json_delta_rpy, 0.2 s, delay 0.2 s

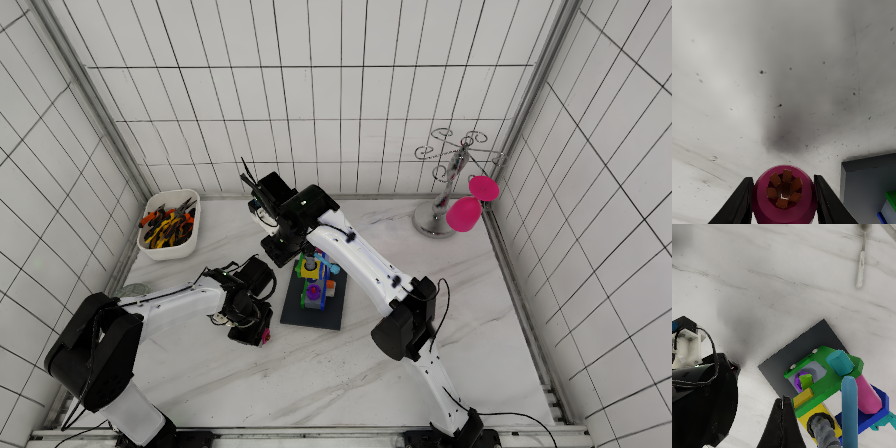R 353 60 235, 29 30 -91, 71 -70 0, 0. L 242 125 41, 1 -16 -99, 95 -32 6, 41. Camera -126 -65 893, 65 0 -76, 0 -100 -1

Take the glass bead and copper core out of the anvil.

{"left": {"position": {"x": -0.3, "y": -0.1, "z": -1.7}, "rotation": {"roll": 0.3, "pitch": -0.2, "yaw": 0.0}, "grip": 0.00}}
